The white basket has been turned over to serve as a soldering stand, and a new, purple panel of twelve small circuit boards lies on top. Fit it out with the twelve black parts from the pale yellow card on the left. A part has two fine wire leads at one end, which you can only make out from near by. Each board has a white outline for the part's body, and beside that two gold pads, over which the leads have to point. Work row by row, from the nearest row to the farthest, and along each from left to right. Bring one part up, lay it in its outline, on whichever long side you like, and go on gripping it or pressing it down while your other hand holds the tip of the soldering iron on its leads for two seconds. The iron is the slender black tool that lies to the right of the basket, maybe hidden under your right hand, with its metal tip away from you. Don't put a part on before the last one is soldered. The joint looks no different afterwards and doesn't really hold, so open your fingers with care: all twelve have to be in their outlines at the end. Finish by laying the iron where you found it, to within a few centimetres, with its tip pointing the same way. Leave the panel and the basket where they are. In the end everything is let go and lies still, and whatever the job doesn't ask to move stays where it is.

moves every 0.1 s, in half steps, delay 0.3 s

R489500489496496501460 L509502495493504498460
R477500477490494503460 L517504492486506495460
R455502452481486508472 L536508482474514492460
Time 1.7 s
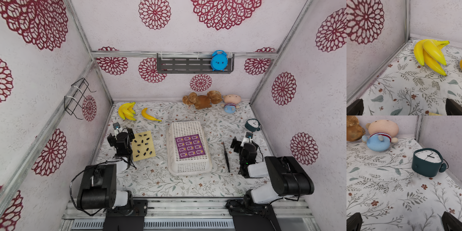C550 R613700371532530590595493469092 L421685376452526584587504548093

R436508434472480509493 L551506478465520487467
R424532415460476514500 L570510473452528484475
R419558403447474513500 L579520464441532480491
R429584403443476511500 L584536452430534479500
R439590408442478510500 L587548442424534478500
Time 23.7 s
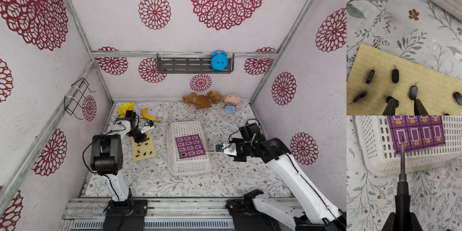C550 R569669336466587536503462593015 L457709377532592522559498419022

L504514515
L504514512
L505514509
L503512508
L504510505
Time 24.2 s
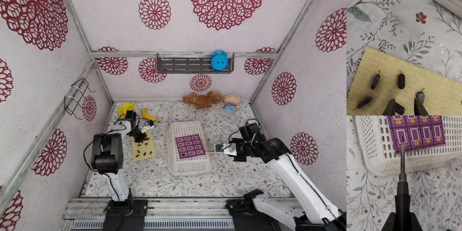C550 R569669336466587536503462593015 L457709379532591524560500420022

L502504503
hold
hold
hold
hold
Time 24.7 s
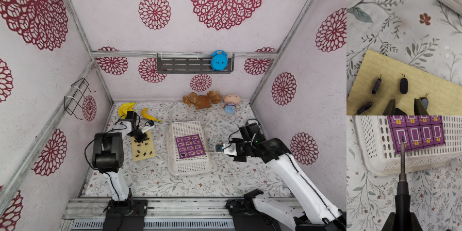C550 R569669336466587536503462593015 L457711380533591525561500420022

L503504500
L505508504
L511516507
L513522510
L510524510500498500500
L506522511
L501516507
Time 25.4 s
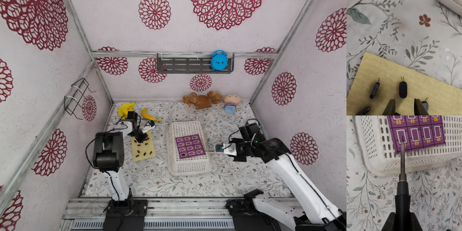C550 R569669336466587536503462593015 L459713380533591524560499420022

L498512507
L498508504
L498504504
L498502504
hold
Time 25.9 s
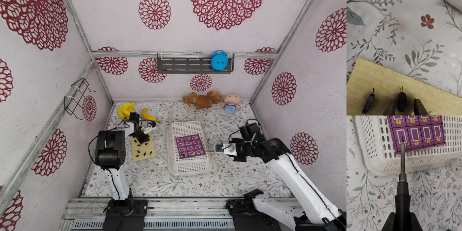C550 R569669336466587536503462593015 L460716381533591524561499421022

hold
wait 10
L498498501500498500486
L498498501500498500486
L498498501500500500492
hold
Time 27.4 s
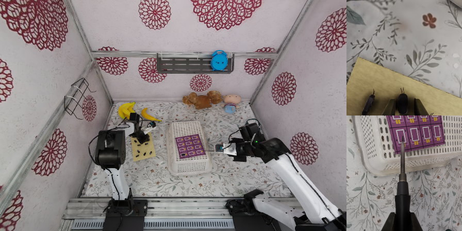C550 R569669337467587537503462593015 L460717381533591524561499421019

hold
hold
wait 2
L499490498
L499480498
L499458496
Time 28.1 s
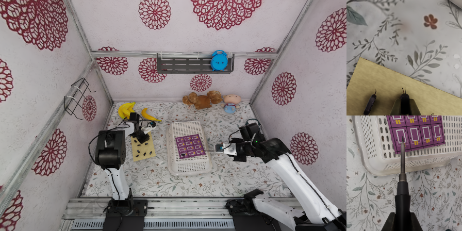C550 R569669337467587537503462593015 L460717381533591525561499421009

L501436492500504500500
L514410482501510502500
L528384473503516500500
L555370457504522499500
L579370441502526499500
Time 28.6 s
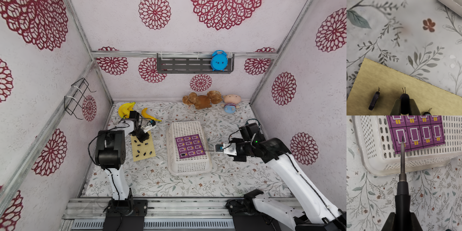C550 R569669337467587537503462593015 L460712382533592523561498421009

L599386423499526498500
L608398414497526500500
R497502500 L611416406496524498500
R494504499 L611428406497520500500
R488510501 L610448404497518500500
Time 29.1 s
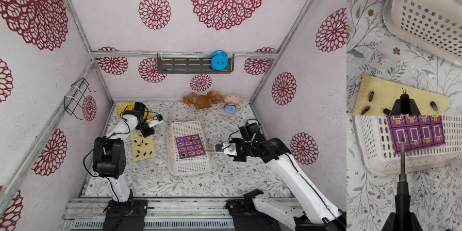C550 R569669337467587537503462593015 L476689374536591521546502411009

R486514501 L611462406500516500500
R477524500 L608476411500514500500
R476532498 L602484416502510499500
R476536498 L591494429502508499500
R480534500 L583498440503506498500
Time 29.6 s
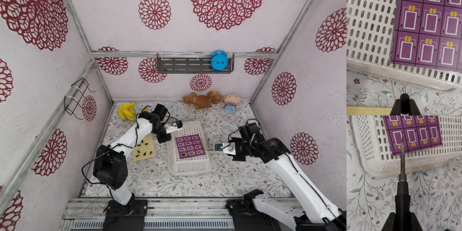C550 R567669338466586538504461592015 L502681356539591512527500404009

R483528501 L572508459503504498500
R484528499 L566516471503502498500
R489524499 L554528488
R490522497 L547534502
R495520496 L533528510503494498500
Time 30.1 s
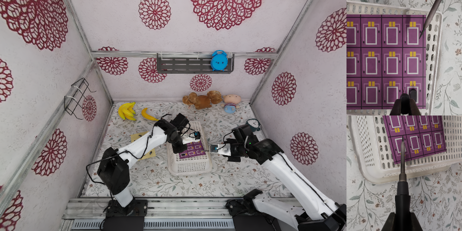C550 R563673338466586538504461592015 L520681343540591507517500401009

R496518495 L524522512503494498500
R499518493 L513512507503496498500
R499518493 L508508504
R499518493 L504506502
R499516493 L501506502
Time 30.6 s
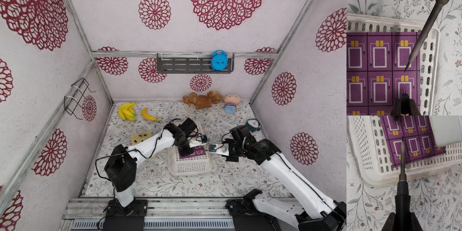C550 R562673339466586539505461592015 L527686343540591508518501402009

R499508496 L500506500
L500506500
L499508498
L499506498
hold
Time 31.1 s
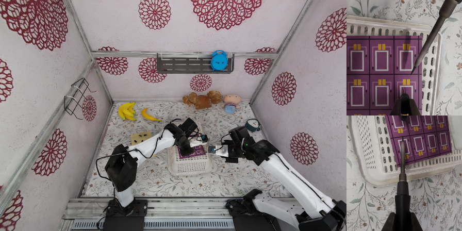C550 R562675338467587537504462592015 L527686343541591509518501402009

hold
hold
hold
hold
R493504501 L500504497
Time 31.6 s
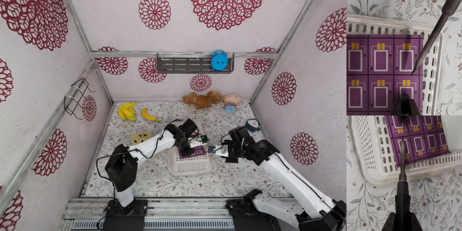C550 R562675338467587537504462592015 L527687343540591509519501402009

R488506501 L499508496
R490506503 L500506497
R491506505 L502504499
R491506505502500499490 L501502502
R490506503 L501504502
R492508503 L500504500
R494508505 L501502502
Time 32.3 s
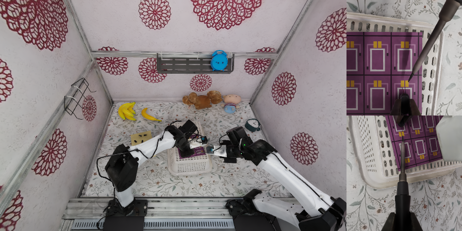C550 R560677338467587537503462593015 L527689343540591509519501402009

R496508505
R498506504 L501500502
hold
hold
hold
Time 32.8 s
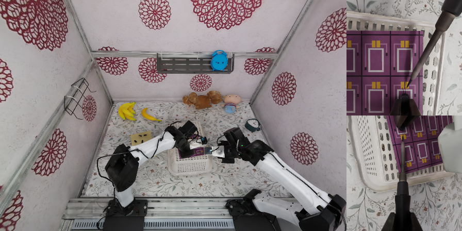C550 R559678338467587536502462593015 L527690343540591509519501402009

hold
hold
L500498500
hold
hold
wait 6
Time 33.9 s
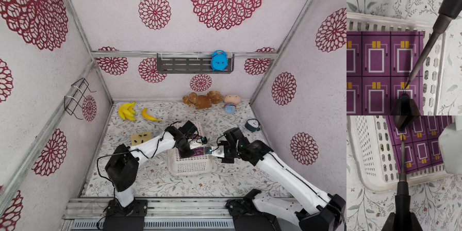C550 R558678338467587537503462592015 L528690343541591509519501402009

hold
hold
hold
hold
hold
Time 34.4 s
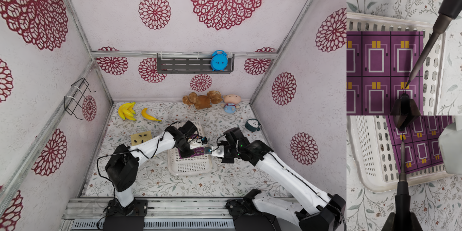C550 R558678338467587537503462592015 L528690343541591509519501402009

hold
hold
hold
hold
R502496499 L500494500500500500513
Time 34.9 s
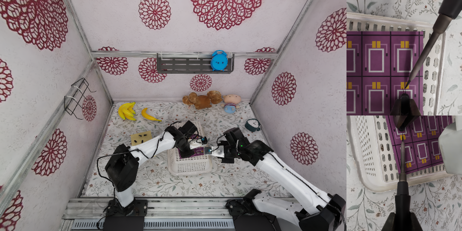C550 R558678338467587537503462592015 L528690343541591509519501402009

R504494499 L500492500500500500513
R506488498 L500486500502500499510
R509484495 L502482503
R521476494 L504474505
R531468494 L505468504
